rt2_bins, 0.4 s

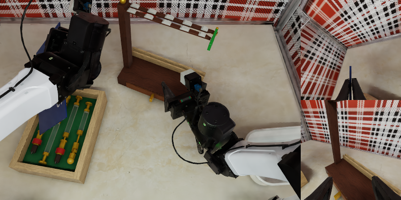R 363 -95 169, 92 38 -7, 38 -93 2, 61. L 441 201 275, 80 50 -33, 23 -76 -61, 3. Camera -6 0 755, 47 -4 -88, -2 -100 3

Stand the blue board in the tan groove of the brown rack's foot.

0 124 174 133 130 121 152 108 145 151 147 99 112 150 255
